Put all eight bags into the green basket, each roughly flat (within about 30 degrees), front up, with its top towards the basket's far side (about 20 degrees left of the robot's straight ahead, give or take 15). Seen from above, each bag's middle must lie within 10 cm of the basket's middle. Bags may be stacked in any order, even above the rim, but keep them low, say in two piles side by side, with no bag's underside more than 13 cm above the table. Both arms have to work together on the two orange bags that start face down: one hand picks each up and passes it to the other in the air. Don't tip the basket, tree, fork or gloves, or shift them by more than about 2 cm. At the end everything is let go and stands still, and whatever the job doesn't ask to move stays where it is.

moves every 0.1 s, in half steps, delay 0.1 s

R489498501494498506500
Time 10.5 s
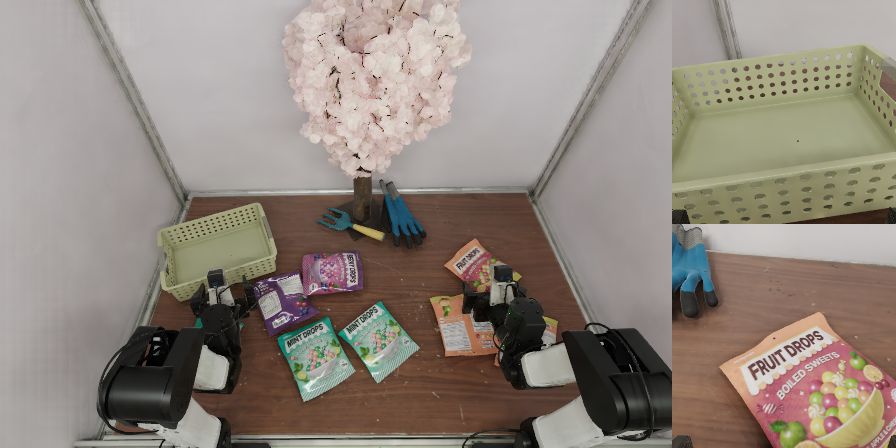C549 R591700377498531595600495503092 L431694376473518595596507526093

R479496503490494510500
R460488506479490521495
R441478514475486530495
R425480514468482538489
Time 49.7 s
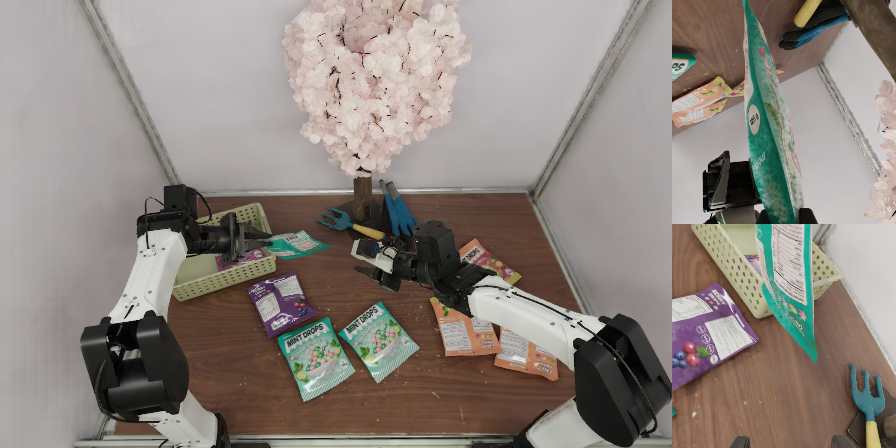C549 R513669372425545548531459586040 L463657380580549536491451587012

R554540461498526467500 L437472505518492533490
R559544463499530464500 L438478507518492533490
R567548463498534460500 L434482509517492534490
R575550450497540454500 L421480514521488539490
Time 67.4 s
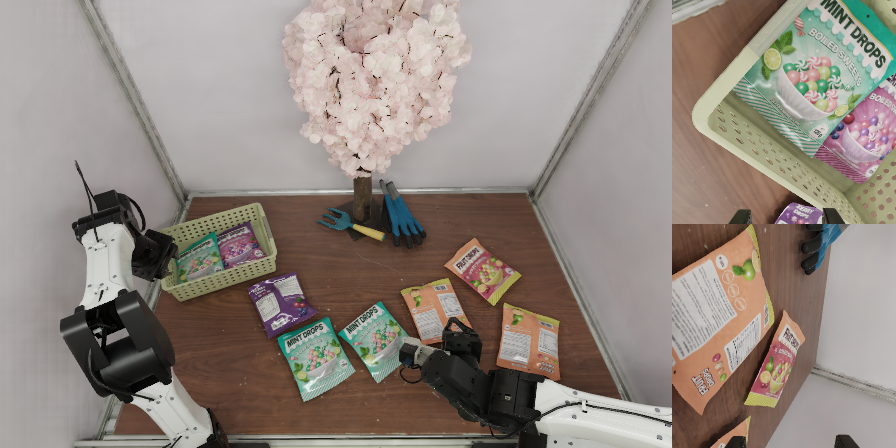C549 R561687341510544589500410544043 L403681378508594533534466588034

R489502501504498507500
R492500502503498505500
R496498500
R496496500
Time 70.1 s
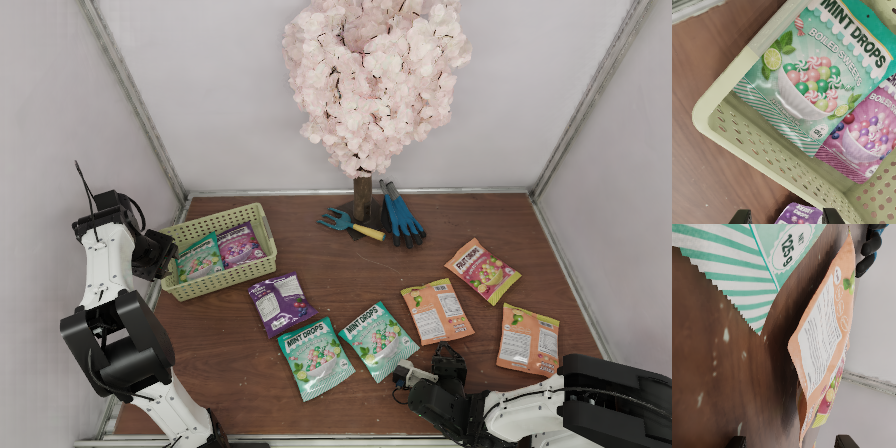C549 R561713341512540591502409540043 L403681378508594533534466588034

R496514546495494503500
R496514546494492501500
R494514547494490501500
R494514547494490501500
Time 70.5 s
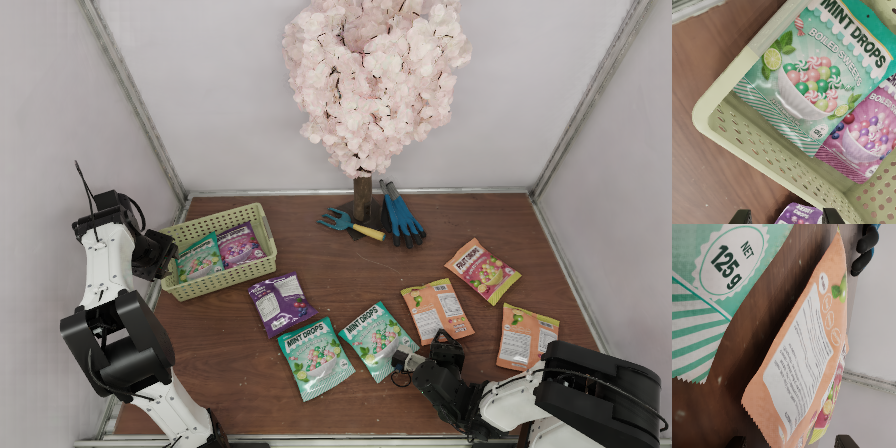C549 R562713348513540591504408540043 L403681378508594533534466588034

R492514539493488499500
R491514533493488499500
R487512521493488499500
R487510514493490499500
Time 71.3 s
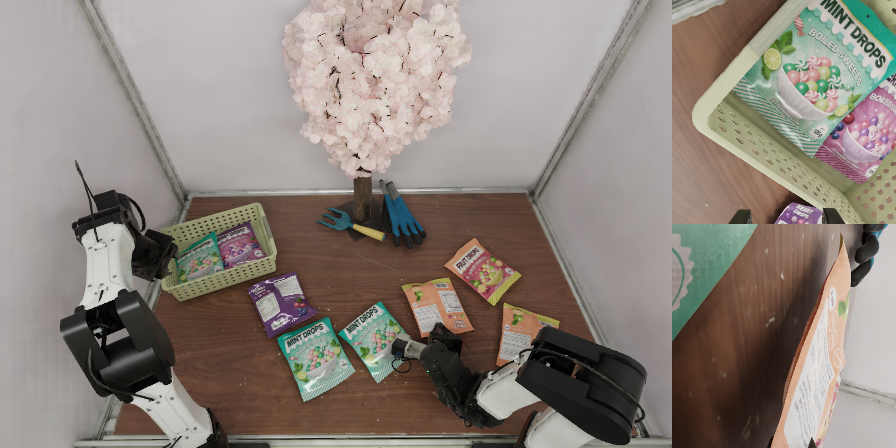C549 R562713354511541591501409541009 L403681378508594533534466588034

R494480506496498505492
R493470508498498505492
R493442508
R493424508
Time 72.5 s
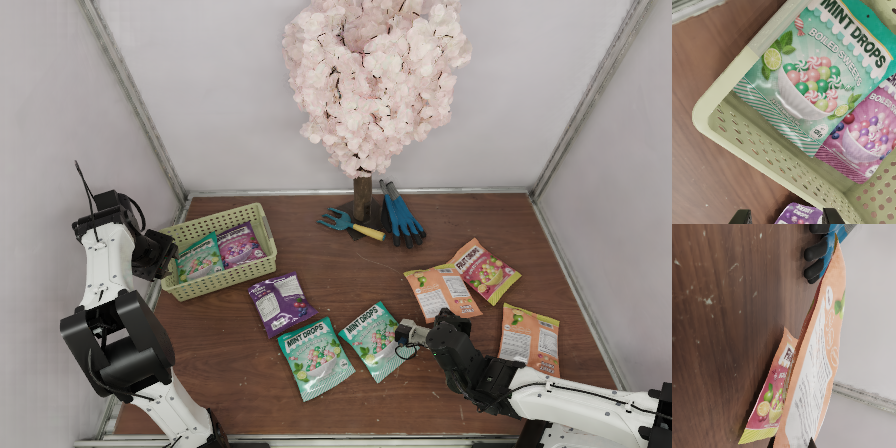C549 R562694354510543589500410544008 L403681378508594533534466588034

R494484510502500508492
R492484511502500508492
R491484509504500507492
R490486508504500507492
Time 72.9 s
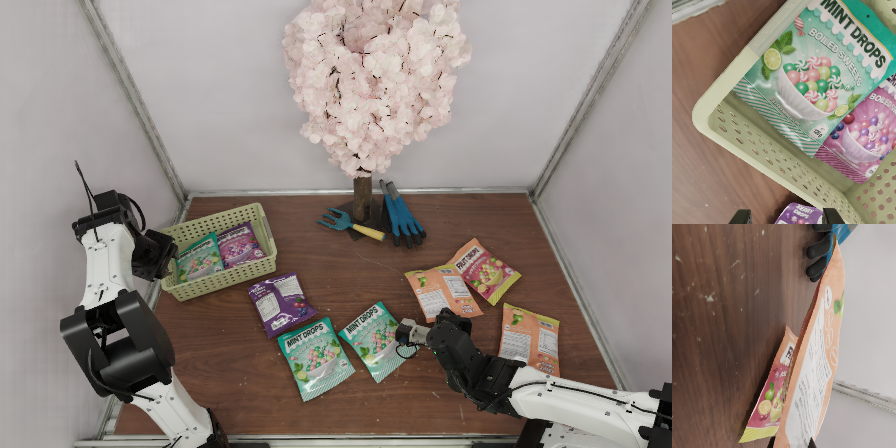C549 R562694354510544589500410544008 L403681378508594533534466588034

R496492505
R496494505
R497494504
R496494502
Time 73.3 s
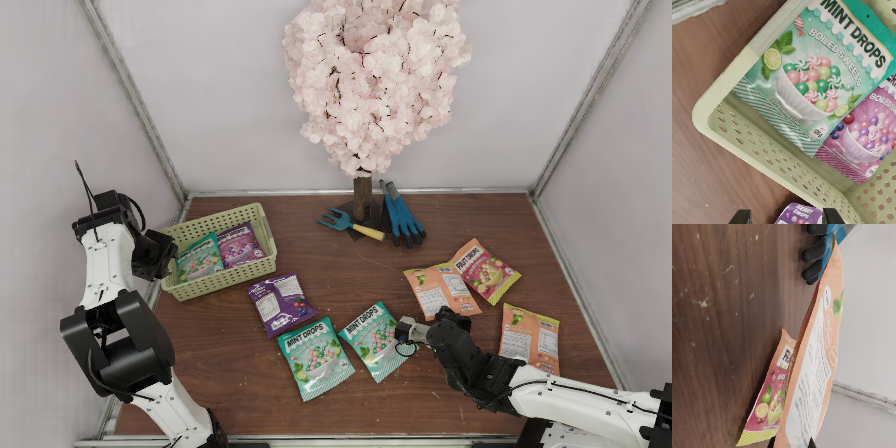C549 R561693355510544589501410544008 L403681378508594533534466588034

R498496501
hold
hold
hold
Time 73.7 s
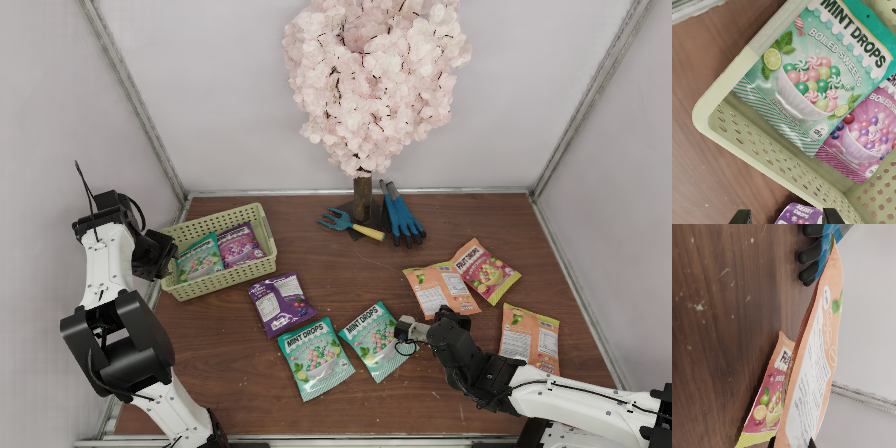C549 R561692355509543590502410543008 L403681378508594533534466588034

R490498508500492504493 L513498502502504495500
R480498513500484509493 L526496506501508490500
R463496527501470515493 L547490511506516481500
R446498534502458520493 L568486515508522473500
R433500537503450521493 L584482520509528467509
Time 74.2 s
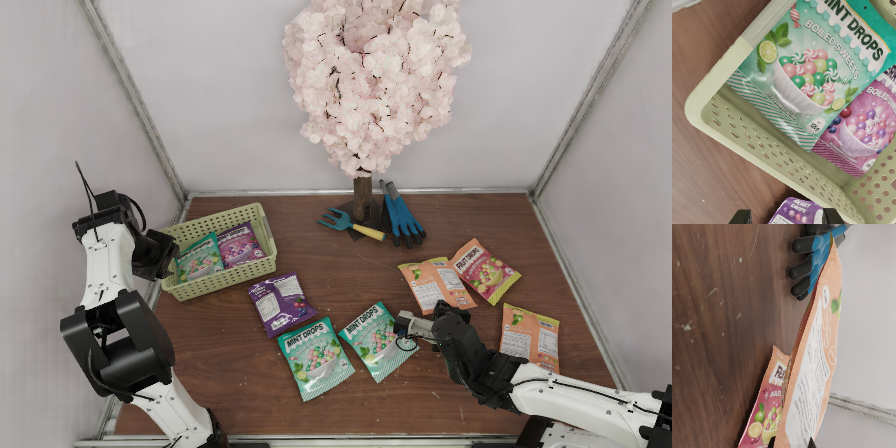C549 R559690359501542591506409542008 L406681379512593534534464587034

R424510535502442520493 L592478522510532465509
R417514532500438521493 L593476524512532464510
R416510530501436522493 L593480524511532462506
R413500529505434525493 L593488524508532461508
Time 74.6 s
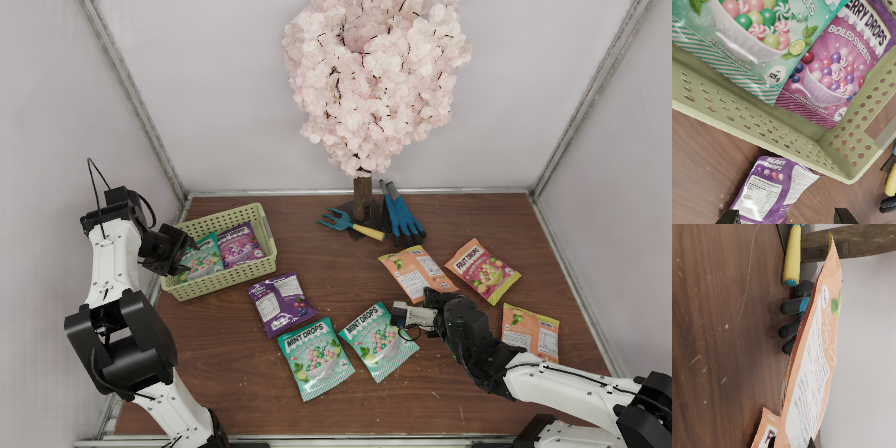C549 R551691366478541589508410543008 L417677381529588537539454580046

R408488532506434528493 L591490525507534459506
R402474533510434531493 L591490525507534459508
R402468533513434532493 L593486524507532459506
R406468529513434532493 L594484521509532458508
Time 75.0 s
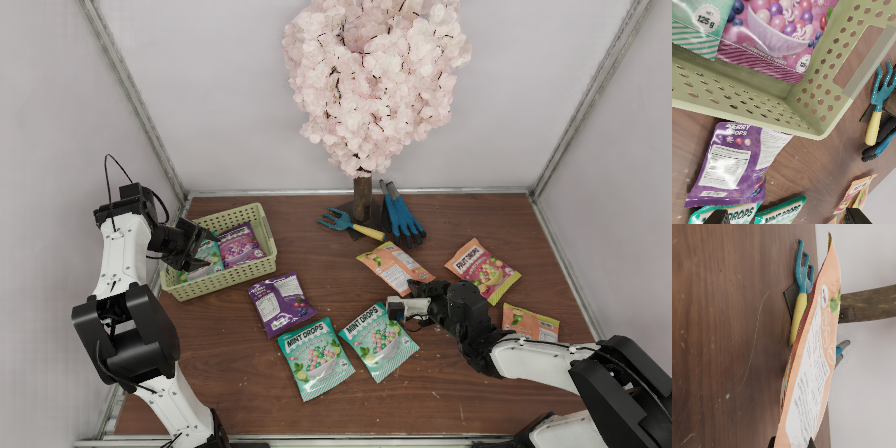C549 R540692374449536578509412546008 L431675385550580534542443571057

R411474524510434531493 L594482521509532458506
R413478520510434531493 L592482522509532458506
R416480517510434531493 L590482523509532458500
R419484515507434530493 L591480521509532458500
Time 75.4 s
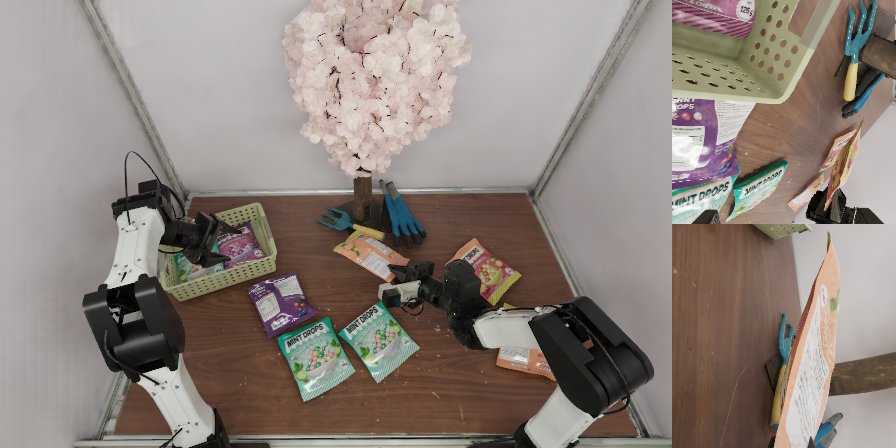C549 R530689382429526565510411545008 L442673387564571530542435563065

R424486512506436531493 L591480521508532457500
R426486511503436530493 L590478519508530457500
R433492507500438530493 L585480517506530458500
R451500495498452522493 L566484512506522465500
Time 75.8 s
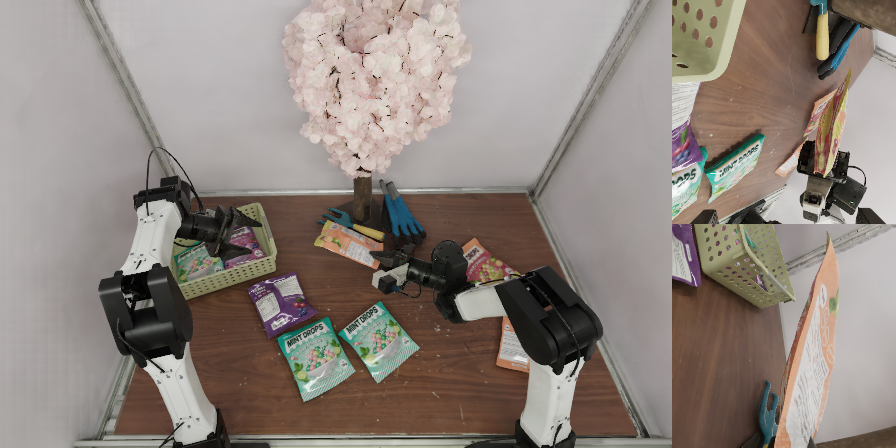C549 R518685390410508542512411543008 L456671391580557521540425552065

R462506489496456518493 L554484511503518469500
R468512488494462515493 L546486509502516471500
R469514497495464512493 L542488511503514473500
R476522497493470508493 L542492509503514476500
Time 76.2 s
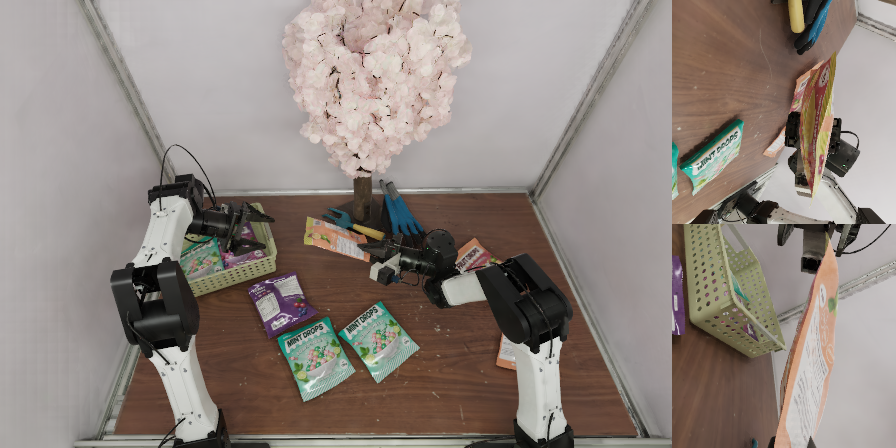C549 R511682392403498525513411543008 L462669393586548517536419547065

R484526491491476505493 L532496505500510479500
R488528491490480503493 L523496505499508482500
R490530494489482501493 L516498505499506485500
R487532498489482501493 L515498506497506486500
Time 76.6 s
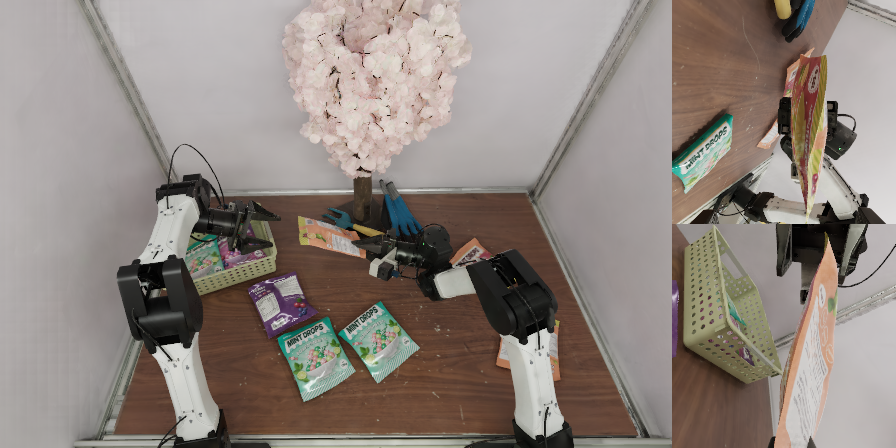C549 R509681392402494517512410543008 L465668393588545515535417544065

R487534501488482502493 L515500506497506486500
R487538501488484502493 L517500506497504486500
R492540498487488501493 L516502505495504487500
R494540494487490498493 L514502504496504489500
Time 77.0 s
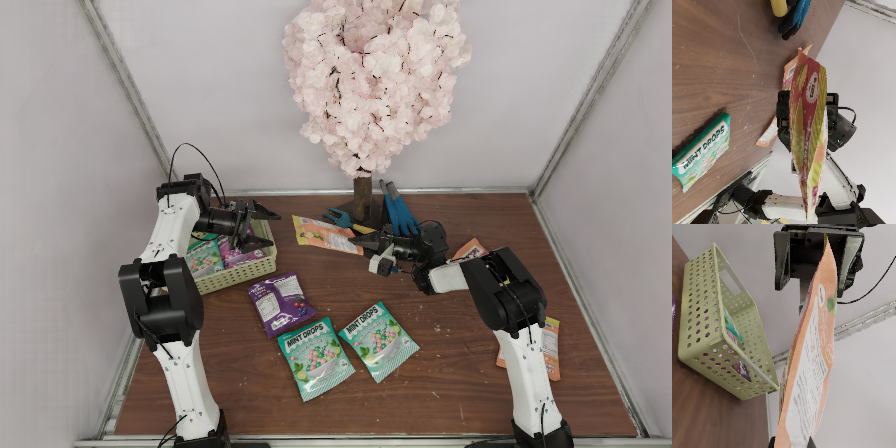C549 R507680394401491510512410543008 L466668393589544514534417544065

R496536493487492498493 L511502503496504489500
R497536495489494497493 L512502505496502489500
R497540495488496495493 L510502506496502489500
R497544495485496494493 L509504504497502490500
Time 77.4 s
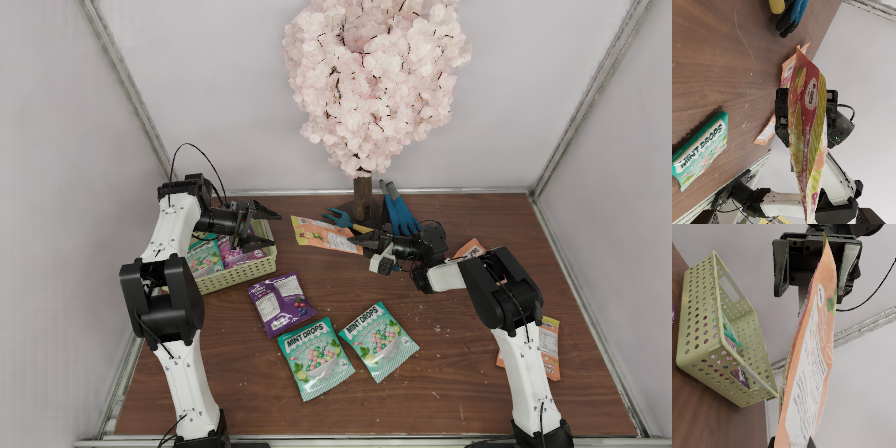C549 R507680393401490507512410543008 L466668393590542513533416544065

R498540496488498495493 L506502503498502492500
R501530497488498495493 L504498500
R501518497492500498493 L502494499
R501508497 L502496499
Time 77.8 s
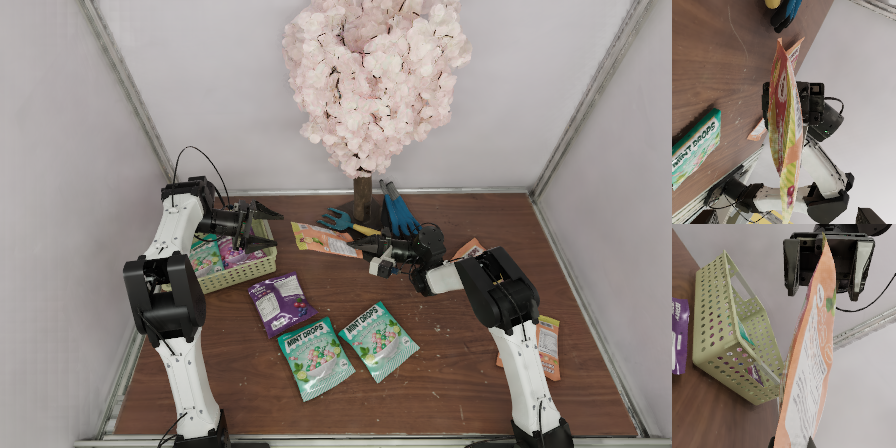C549 R506684393401492506510412547008 L467669394591539512530416545065

R501506497
R501506497
hold
hold
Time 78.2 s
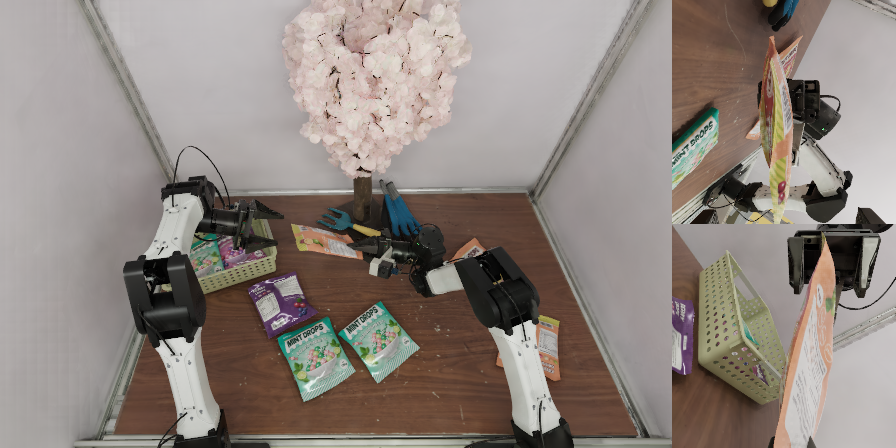C549 R507685393401492507510413548008 L467668394592538512530416545065

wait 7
L507506496
L515514494504498498500
L531524490504496495495
L544522489508494493495
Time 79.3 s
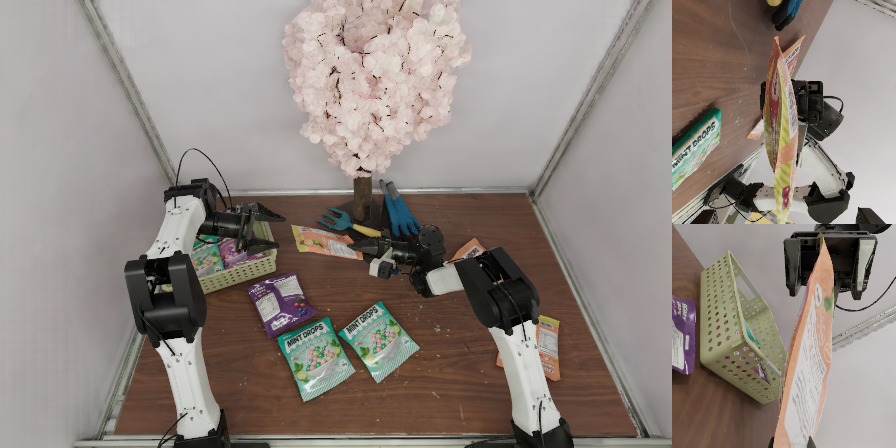C549 R507685393401492507510413548008 L469672393592538511530416546065

L553506501512494493492
L556494515517494493495
L553490526515494494500
L547492527511494496500
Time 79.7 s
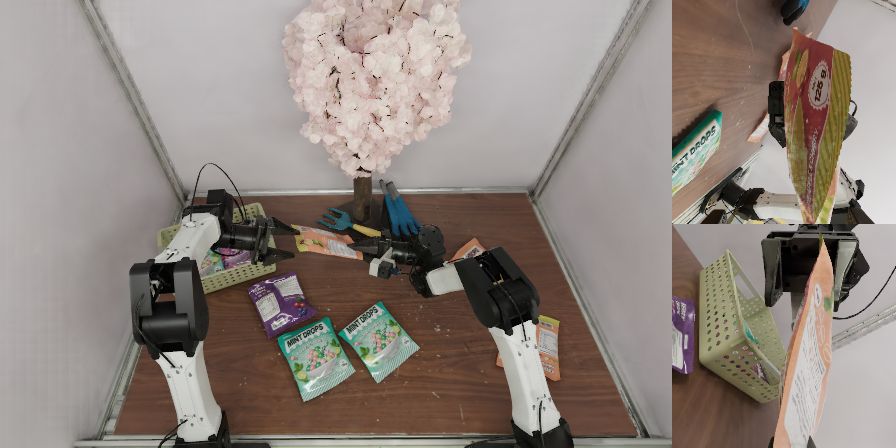C549 R507685393401492507510413548008 L478677390592537512528416546057

L530488522510496497500
L514484517508496498500
L502484512509494500480
L498486508507496501480
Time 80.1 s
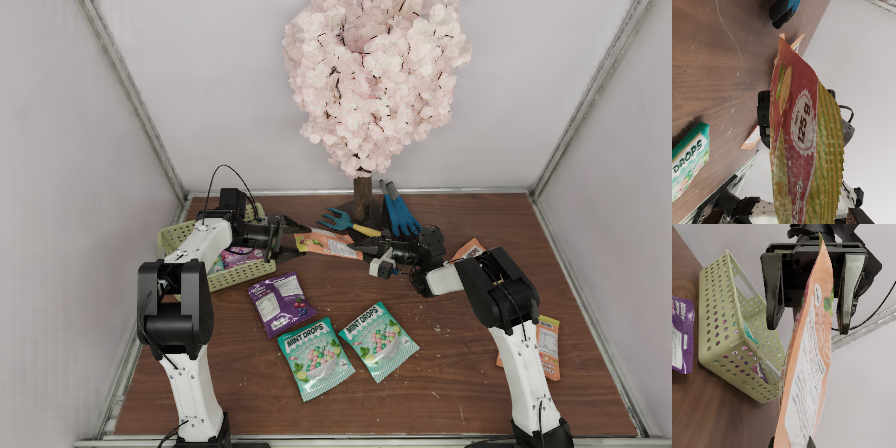C549 R507685393401492507510413548008 L483678392593535513526414545052

L497488504505496502489
L496486502505496502500
L496486502505496502500
L498488501
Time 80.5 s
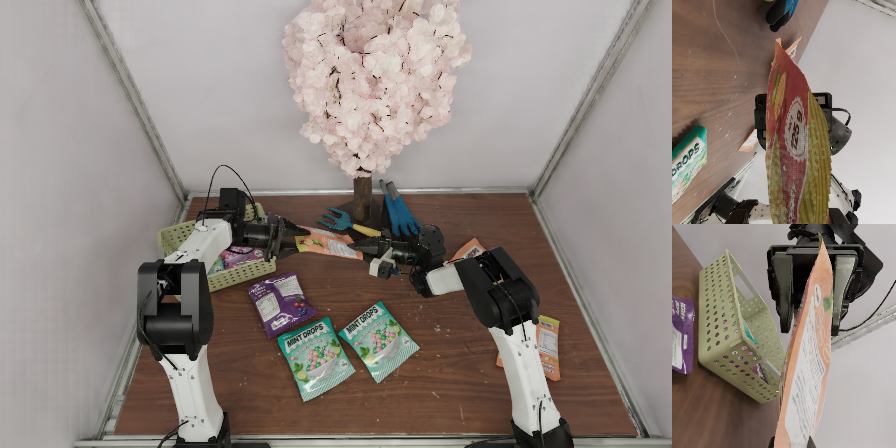C549 R507685393401492507510413548008 L483678393593535514525414544037

L496494502503498501463
L498500501501500502463
L498504501500500500483
L498502501500500500485
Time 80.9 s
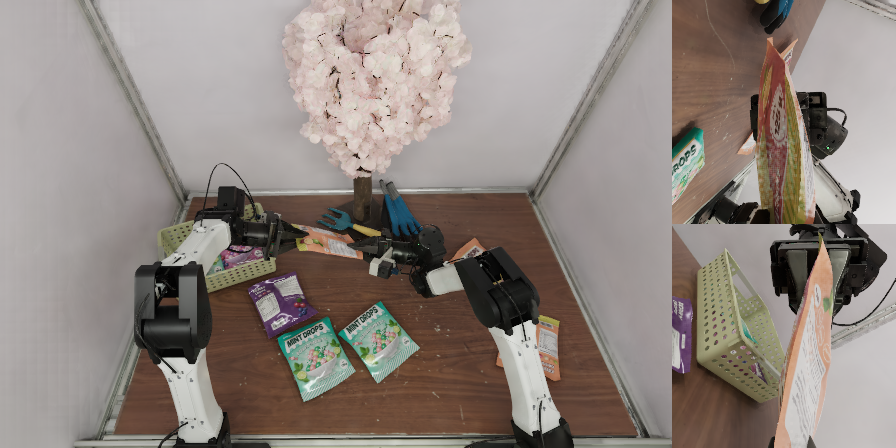C549 R507685393401492508511413548008 L483676393592535515525413543016

L498502501500500500485
L498502501500500500485
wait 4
R500500500499498498533
R500500500499498498533
R515502499499498498524
R529502498
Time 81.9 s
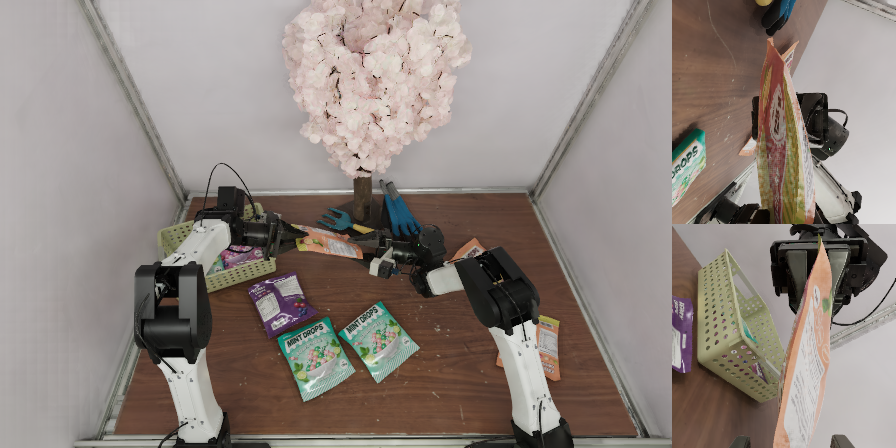C549 R507685393401492507510413548040 L483676393592535516526413543016

R550504495
R571502495 L499500498
R574494494498500501500 L490490499510502506490
R569484489496500500500 L481480499520502512490
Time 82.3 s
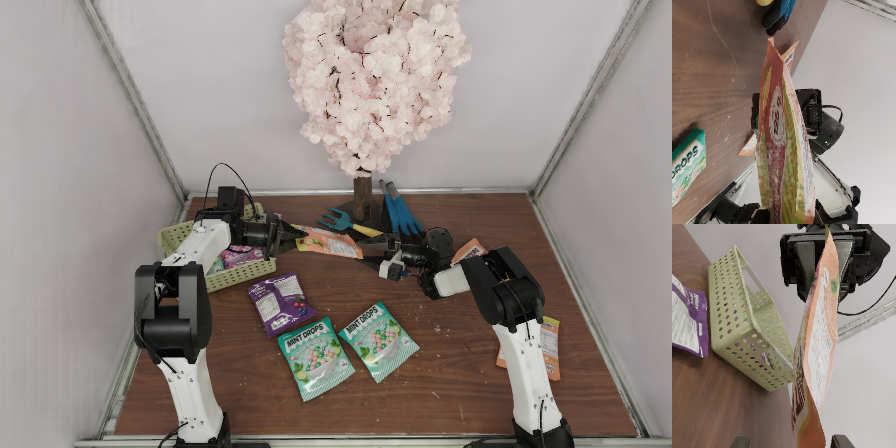C549 R516689393401494508510414550040 L483676393592536515526413542016

R544478480483500498500 L470466500534502520490
R527468474472500495500 L457448505546500525490
R513464474461502492500 L451432506555500529490
R511470478451504490500 L448424506559502533490
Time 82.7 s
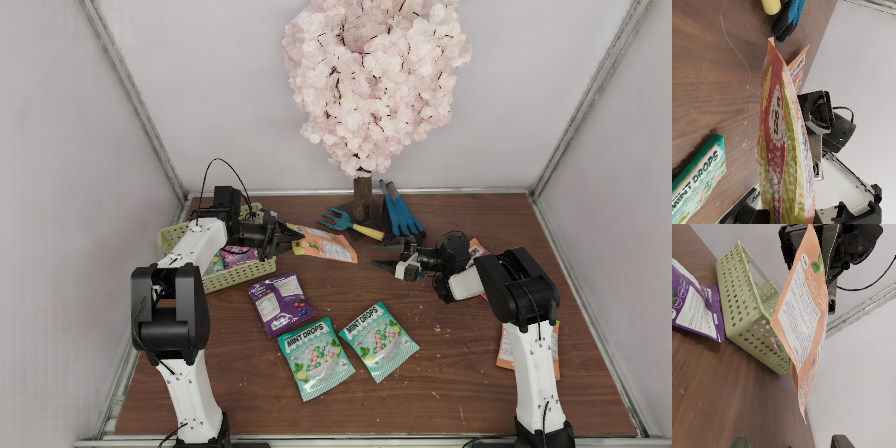C549 R522689391401496510509419557040 L479676393589541518534412533016

R507482480444504490500 L450426505559504536490
R508496482439506488500 L450436505557506537490
R508502482435508486500 L449444503553506539490
R508502482435510486500 L448446501552506540490
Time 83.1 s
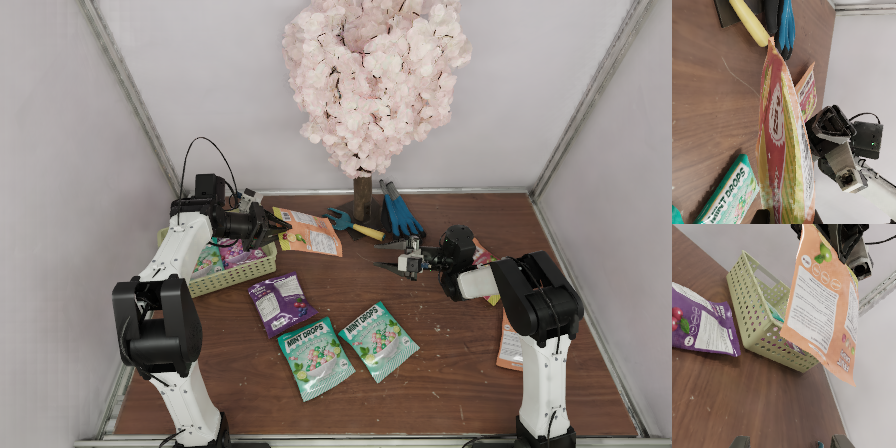C549 R523685387401504511506433574040 L472667393583549528548413510016

R509500479435510486500 L448446501551506543490
R511502478435510486500 L448442501552506545490
R510506476432510485500 L446444502552508545490
R511504474434510484500 L445446503552508545490
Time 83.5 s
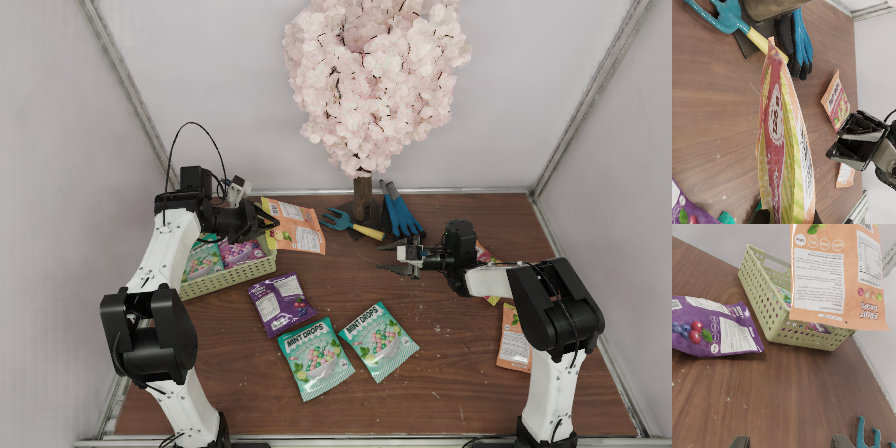C549 R525685385402514513506456589040 L465662393574556536563423490016

R511500474434510484500 L443448504550508545490
R509494475437508485500 L443452504549508548490
R508486477439508485500 L443452504549510551490
R507484476439508485500 L443452504547510552490
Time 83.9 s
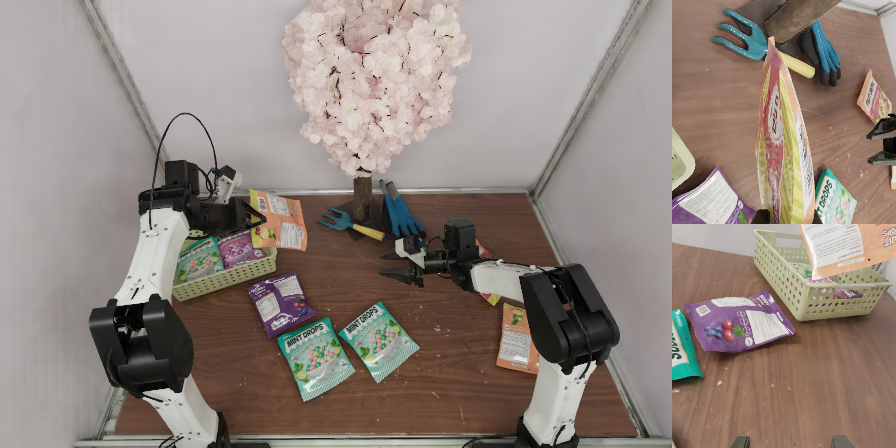C549 R526687381404526510507488599040 L457658393563563545577443472016

R510484472439508485500 L441454505545510553490
R509484470438508486500 L441456505545510553490
R509482467438508486500 L441460505544510556490
R509482467439508488500 L439462506543510557490
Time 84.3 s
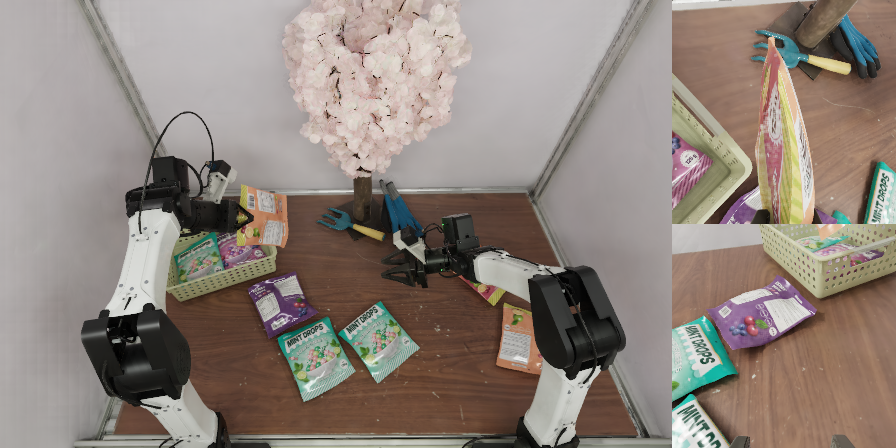C549 R527687378406535505511515598040 L450655393552568552585467459016

R508480466440508487500 L439468506541510557490
R508478466440508487500 L436474508539510558490
R508478466440508487500 L434482509537510559490
R508480466439508485500 L433486512535510560490
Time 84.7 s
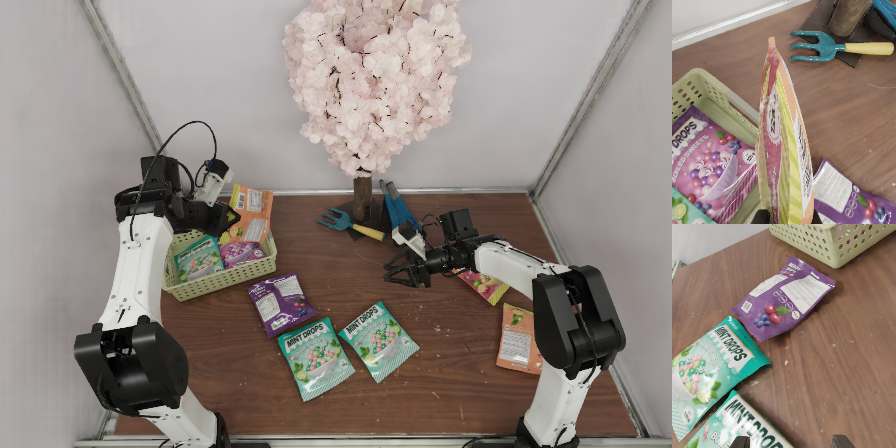C549 R529686375409540499516538591040 L444654393540571558586491451016

R510484465438508486500 L434488513534508561490
R509490463435508486500 L433486514534508561490
R509498463432508485500 L433488514532508562490
R511506462430508484500 L429486516533508564490
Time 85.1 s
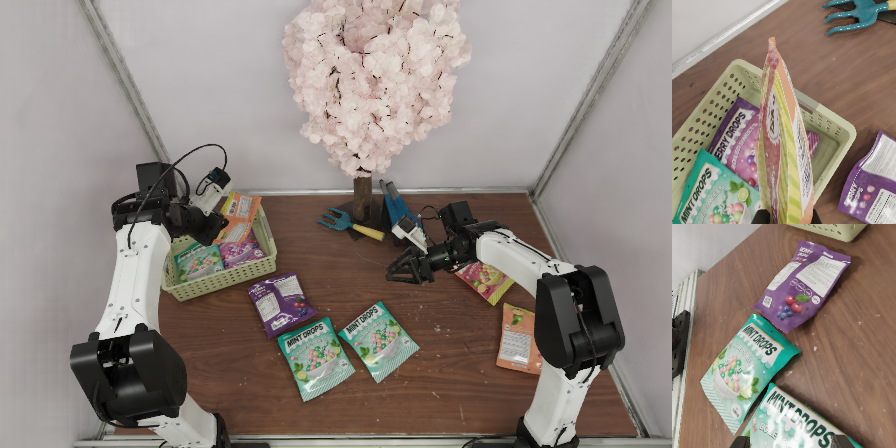C549 R530683371411545492522558579040 L436657392526574562581518445016

R511504462432508485500 L429488516531508565490
R511500462432508485500 L429488516529508566490
R511496462432508485500 L427490517528508567490
R509494463432508485500 L426490520525508566490
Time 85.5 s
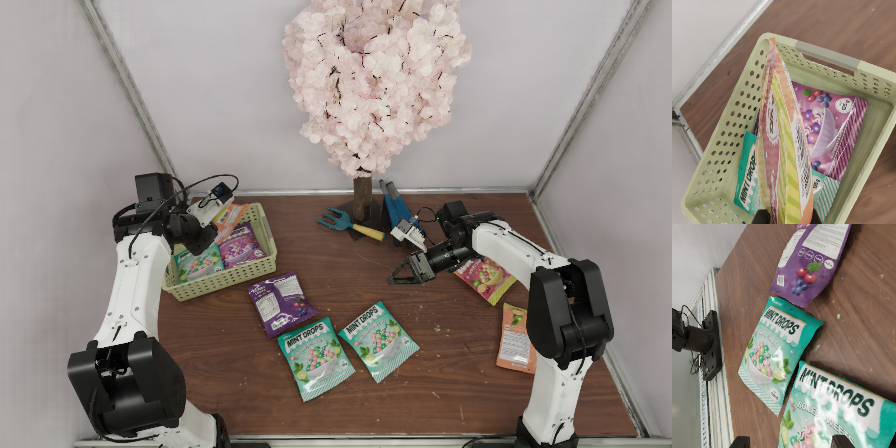C549 R531683367413547482529576558040 L429661392511574566569542441016

R510494460432508485500 L424490519523506567490
R510494460431508486500 L424490519523504567490
R508492466440506487500 L427488517522504565490
R507492471451506490500 L432482517519502560490
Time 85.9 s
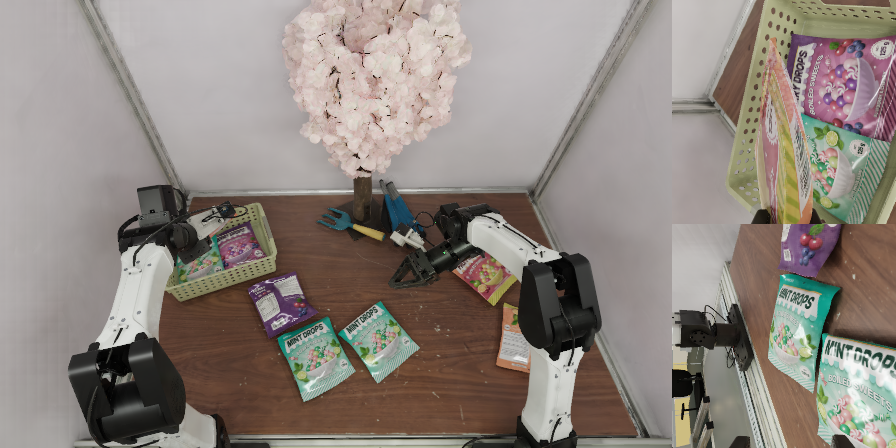C549 R531683364416546472536587535040 L421667391496573568550560437015

R506490474460504494500 L438474520520500553490
R504490482471504498500 L444468519520500544490
R502490487478502498500 L452468517518498538490
R501490493484502500500 L456466515518496533490
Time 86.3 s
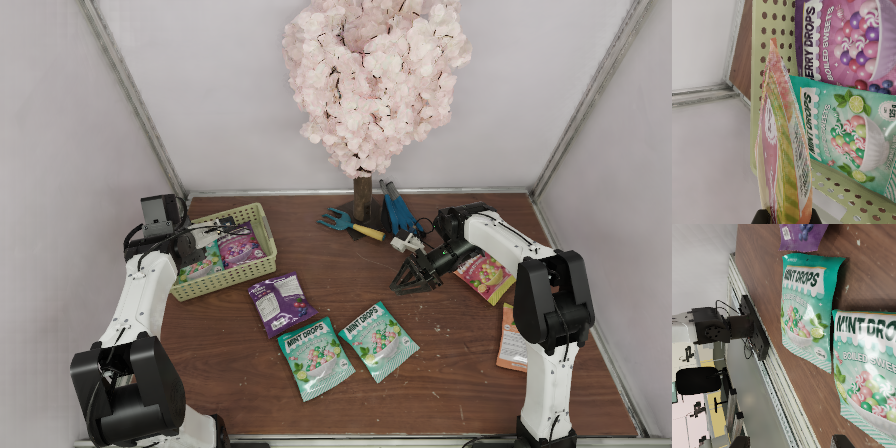C549 R532683361417545466540589522040 L415671392484571569531570436015

R500490496487502501500 L459466513516496530490
R500490496489502501500 L461466512515496528490
R500492496489502501500 L466464512517494523490
R500492496491502500500 L467466511516494521490
